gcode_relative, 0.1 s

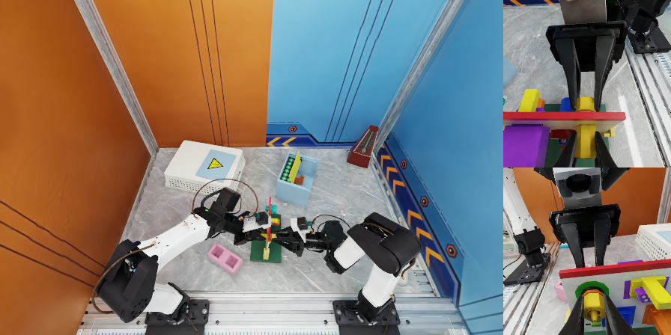R 201 -19 140, 9 100 0, 99 -9 -8, 21. L 204 30 144, -5 -81 -59, -100 7 0, 18. Camera -127 61 900, 64 0 -77, 0 -100 0

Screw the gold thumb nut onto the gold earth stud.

T1 G91 G1 X0.0 Y0.0 Z0.0 A0.8 B9.7 C0.2 S0.0
T2 G91 G1 X0.0 Y0.0 Z0.0 A0.0 B0.0 C0.0 S0.0
